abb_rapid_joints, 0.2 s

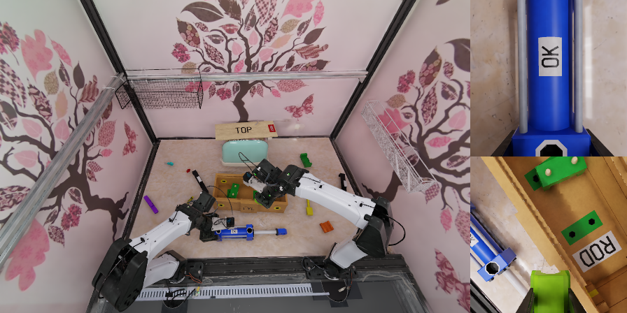R joints 49 91 81 -62 0 -3, 234 -38 169, 20 24 -95, 79 -62 1, 27. L joints -31 67 32 -42 21 56, 144 148 45, 0 -42 -91, -100 0 0, 54. Camera -128 71 888, 64 -1 -77, -2 -100 -1
T_ROB_R: MoveAbsJ [49.0,91.4,81.3,-61.6,-0.3,-3.4], vmax, fine, tool0;
T_ROB_R: g_MoveTo 26.6;
T_ROB_L: MoveAbsJ [-31.0,67.5,32.1,-41.7,21.3,56.2], vmax, fine, tool0;
T_ROB_L: g_MoveTo 54.2;

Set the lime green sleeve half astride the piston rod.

T_ROB_R: MoveAbsJ [50.0,84.2,69.3,-51.2,-8.5,-16.9], vmax, fine, tool0;
T_ROB_R: g_MoveTo 15.6;
T_ROB_L: g_MoveTo 42.6;
